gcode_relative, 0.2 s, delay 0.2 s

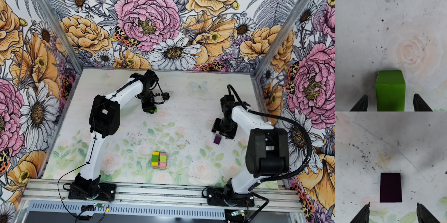R 283 -284 54, -1 0 -100, -36 -93 0, 59. L 441 81 31, 3 -17 -99, -98 -21 1, 56. Camera -106 -24 897, 52 1 -85, 4 -100 1

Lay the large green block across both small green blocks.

T1 G91 G1 X0.0 Y0.0 Z0.0 A0.0 B0.0 C0.0 S59.0
T2 G91 G1 X-0.4 Y-0.5 Z0.8 A0.0 B0.0 C0.0 S56.4
